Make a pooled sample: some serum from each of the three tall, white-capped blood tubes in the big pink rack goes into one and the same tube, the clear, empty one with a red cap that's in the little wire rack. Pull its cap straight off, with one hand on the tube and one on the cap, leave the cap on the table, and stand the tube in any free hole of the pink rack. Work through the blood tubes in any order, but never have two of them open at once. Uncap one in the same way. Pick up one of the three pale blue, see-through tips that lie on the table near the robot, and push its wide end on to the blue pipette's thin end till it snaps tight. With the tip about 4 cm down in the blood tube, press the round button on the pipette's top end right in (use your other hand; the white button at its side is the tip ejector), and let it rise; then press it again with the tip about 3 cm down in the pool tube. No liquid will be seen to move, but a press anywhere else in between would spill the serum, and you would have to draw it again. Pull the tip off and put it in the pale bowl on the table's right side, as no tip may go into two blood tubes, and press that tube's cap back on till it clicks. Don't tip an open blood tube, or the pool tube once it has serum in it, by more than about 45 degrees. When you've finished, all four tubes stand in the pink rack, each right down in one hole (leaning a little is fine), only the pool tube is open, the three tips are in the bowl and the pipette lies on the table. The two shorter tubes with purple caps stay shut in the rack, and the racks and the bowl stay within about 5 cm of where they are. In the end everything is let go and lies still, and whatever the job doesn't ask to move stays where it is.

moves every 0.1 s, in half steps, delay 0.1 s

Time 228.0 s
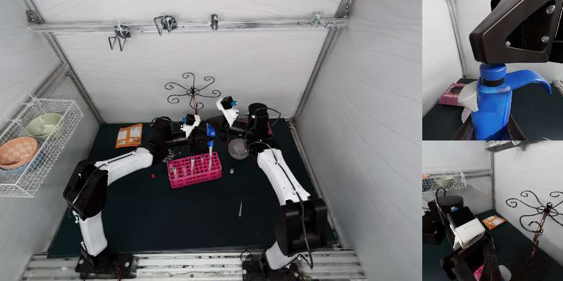C549 R493627383411511545545502589000 L501648389597501524523503403032

R569450466513498502500 L495486497500498500490
R584448461516502499500 L492470489504498499490
R570464462518502496500 L486450482507500496490
R552482463517502493500 L483432475511500494490
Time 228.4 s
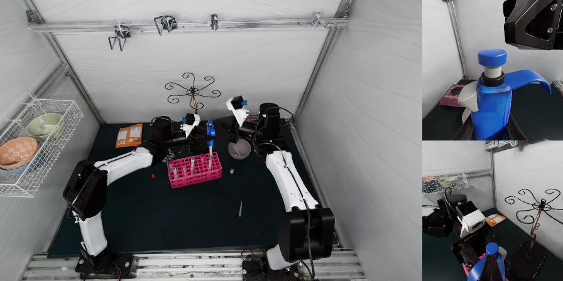C549 R502624379411512545546505589000 L501646389597500524523504403032

R516512470516500489500 L473432469513502493490
R492534479513500485500 L467442466511502496490
R473552485513500483500 L436474468506504499490
R461558489515502481500 L407510474501502504490
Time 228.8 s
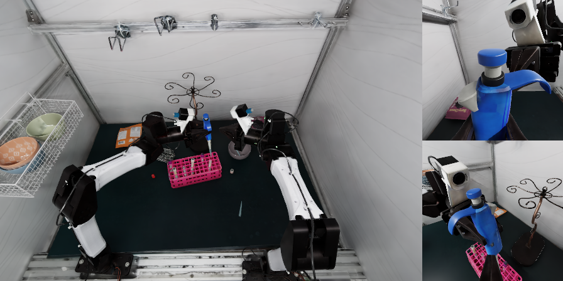C549 R504632374412517543545506589000 L498632384597492522523513403032

R460560492516504480500 L384540480496500509490
R461554498519506482500 L380550483494500509490
R464550501521508482500 L394546478496502509490
R462544506523508483500 L407540476497504507490
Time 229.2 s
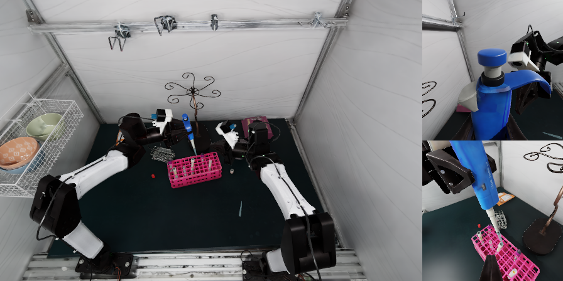C549 R495650369413530539543509590000 L479630382597491524525516405032

R465534511524506485500 L437548480495504507490
R469526516524506487500 L462562485491504506490
R476518523525506491500 L487572495485504507490
R479520527523506491500 L496578503481504508490
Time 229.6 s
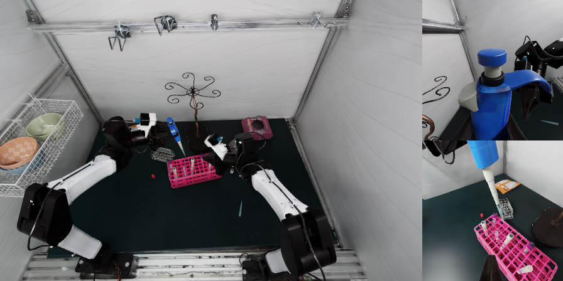C549 R488662365415538537543507590000 L469632380597490523525520405032

R485512527522506496500 L498574513479502508490
R487500529522504498500 L500582518477500509490
R494482530524504499500 L500582520475498509490
R496472531525504501500 L499574516477498509490
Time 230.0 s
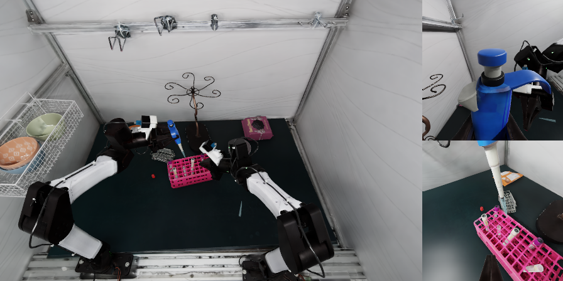C549 R486669364417543537543507590000 L469634380597491521523520405032

R498468531523504504500 L496564511479498508490
R498466531523502504500 L496562509479498508490
R500466529523502504500 L496562509479498508490
R500466529523502504500 L496562509479498508490
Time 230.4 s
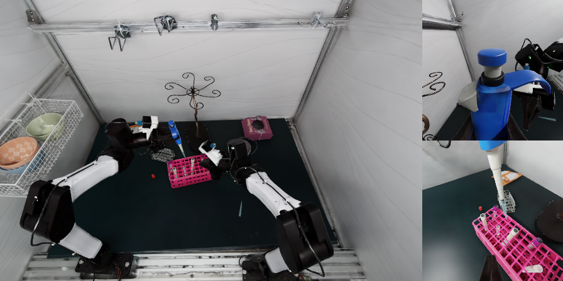C549 R485669364418543538544505590000 L469635381597492522523519405032

R499468527521502504500 L498558509479498506490
R498470523517502505500 L499542506483498505490
R500476518513502504500 L501522504490500502490
R500480512509502502500 L500504502
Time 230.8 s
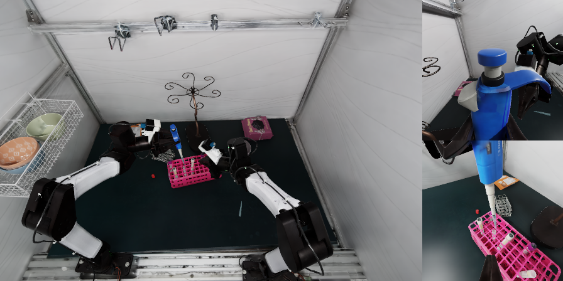C549 R485668366418540541544500590000 L469643381597497523523511403032

R500486508
R501490504 L500496500
R500494502 L500496500
L500496500
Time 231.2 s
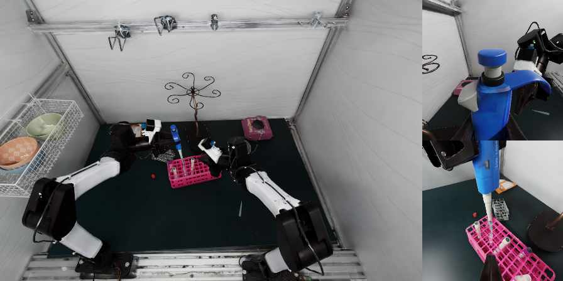C549 R485666367418538542545497589000 L469644381597497523523511403032

L500496500
L498496500
hold
hold
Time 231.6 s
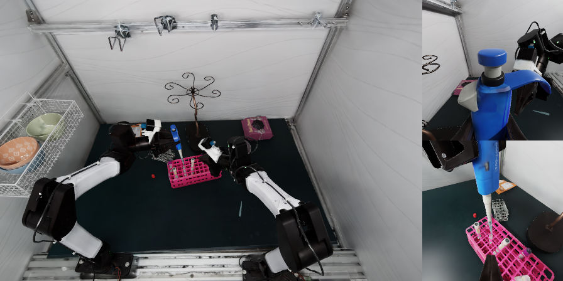C549 R484665367418538542545497589000 L469643382597497523523511403032

hold
hold
hold
hold
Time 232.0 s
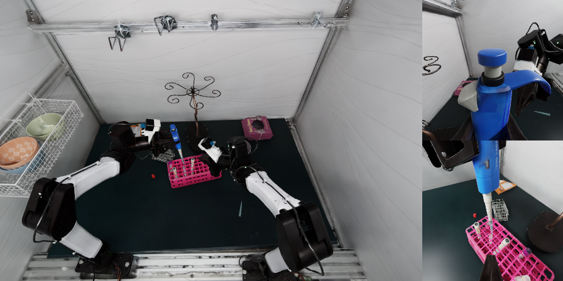C549 R484666367418538542545497589000 L469643382597496523523511403032

L499502496
L496500493
L496500493
L497496495
L497492495
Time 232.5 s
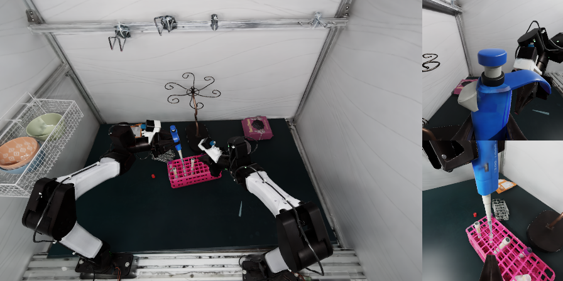C549 R485666367418538542545497589000 L468644381597497523523510403032

L497490495
L497490495
L499490494
L499490494
L499490494
L499490494
L499490494
L499492496
L500496498
